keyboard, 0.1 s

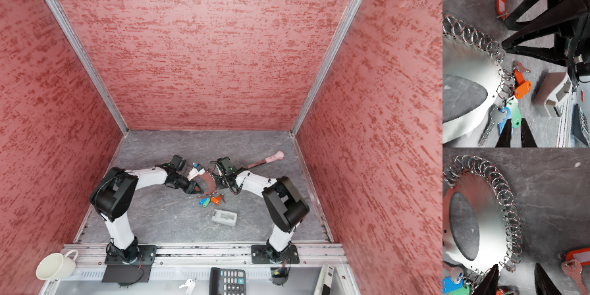R 14 844 448, -29 88 37, 93 15 34, 38. L -85 835 392, 79 59 -14, 40 -68 -62, 9. Camera 894, 1 78 63, 100 -2 0

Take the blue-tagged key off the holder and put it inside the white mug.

R> a3 f6 w4 x1 L> d2 f5 s1 x1
